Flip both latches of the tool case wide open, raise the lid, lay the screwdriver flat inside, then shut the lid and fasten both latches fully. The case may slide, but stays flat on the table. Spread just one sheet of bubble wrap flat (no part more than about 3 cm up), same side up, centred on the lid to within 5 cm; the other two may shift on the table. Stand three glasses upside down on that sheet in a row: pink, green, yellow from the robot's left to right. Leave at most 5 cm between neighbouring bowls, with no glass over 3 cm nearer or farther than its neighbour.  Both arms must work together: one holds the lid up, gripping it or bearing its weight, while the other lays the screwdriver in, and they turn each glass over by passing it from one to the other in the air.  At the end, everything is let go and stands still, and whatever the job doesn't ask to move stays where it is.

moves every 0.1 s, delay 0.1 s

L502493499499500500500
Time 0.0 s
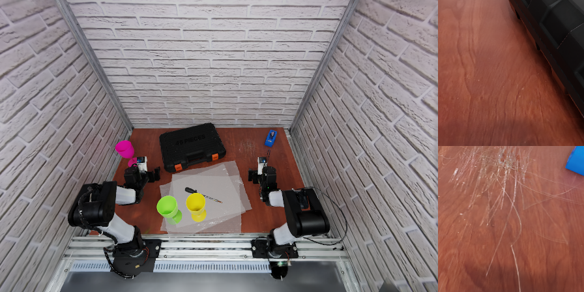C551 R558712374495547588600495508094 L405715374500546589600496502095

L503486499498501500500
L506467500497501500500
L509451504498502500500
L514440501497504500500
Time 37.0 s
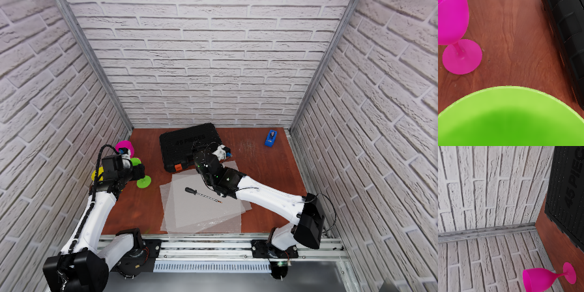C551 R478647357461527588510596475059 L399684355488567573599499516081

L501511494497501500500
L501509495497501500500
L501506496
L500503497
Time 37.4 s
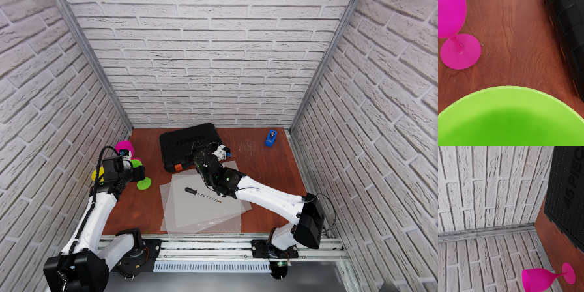C551 R478647358461527588510596475059 L400686354489568572599500515081

L500502498
hold
hold
hold
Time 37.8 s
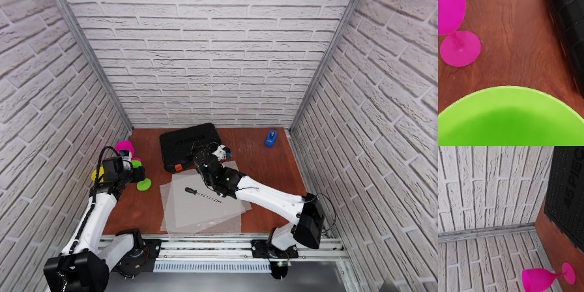C551 R478647358461527588510596475059 L400687353489569572599500515081

hold
L500502501
L500504502
L500510502501500500500
L500514503
L500514504
L499509506503500500500
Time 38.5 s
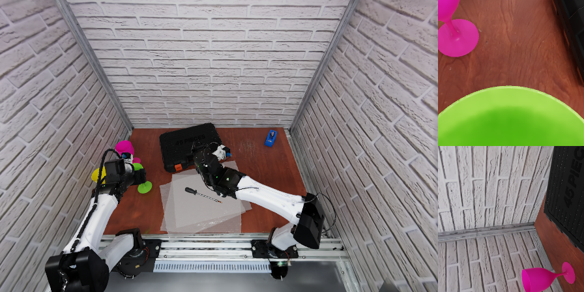C551 R478647357461527588510596475059 L400692351489571570599500515081

L499504508504500501500
L499504508504500501500
L499504506503500501500
L499503506
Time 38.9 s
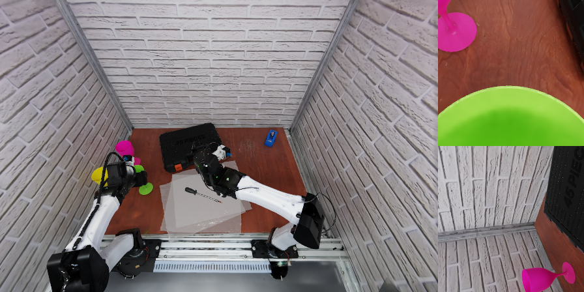C551 R478647358461527588510596475059 L400695352489570570599500515081

L499503504
L499504503
L499504502
L500504502
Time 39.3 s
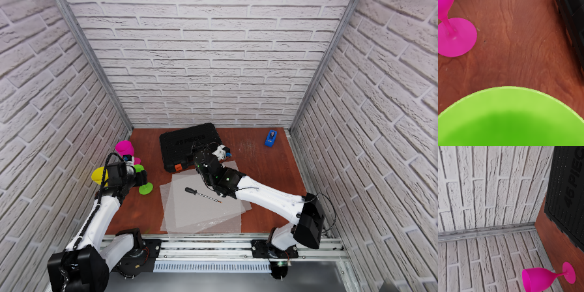C551 R478647358461527588510596475059 L400695352489569572599500515081

L500504502
L499504501
L499504501
L499504501
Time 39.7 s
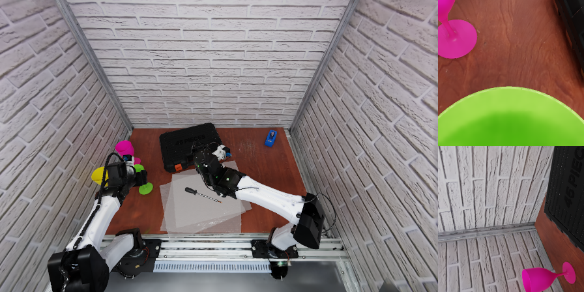C551 R478647358461527588510596475059 L400695353489568572599500515081

L500504500
L500504499
L500504498
L500504497
